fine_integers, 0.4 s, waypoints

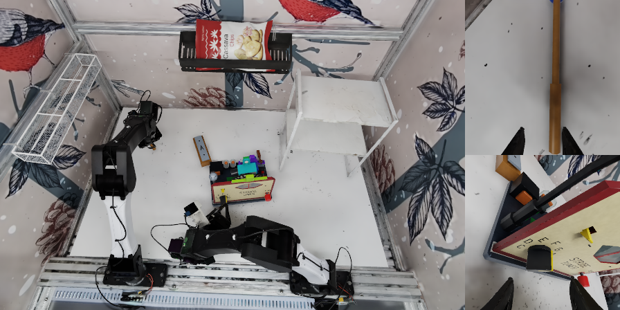R 210 35 79, 92 -24 -32, 10 -64 76, 53. L 517 375 52, 33 37 -87, 66 -74 -6, 34. Camera -108 -19 932, 54 2 -84, 4 -100 0
20952,3543,7893,20032,7133,12642,5337,51715,37549,5233,-26498,-9873,-6683,3411

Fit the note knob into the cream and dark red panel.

20885,3478,7779,20096,7140,12593,5434,53187,37164,5980,-26894,-9704,-7490,3418
